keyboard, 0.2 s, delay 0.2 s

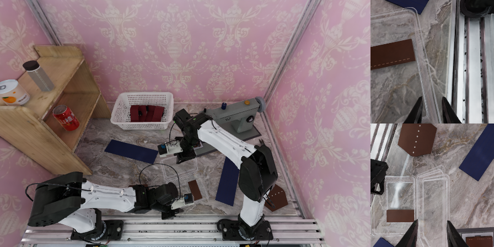R -34 695 377, -40 91 -11, -31 -2 95, 39. L -23 828 209, 59 80 7, 10 1 -99, 27. Camera 867, 0 77 63, 100 0 0

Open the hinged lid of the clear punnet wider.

R> d1 f10 s2 x1 L> x1
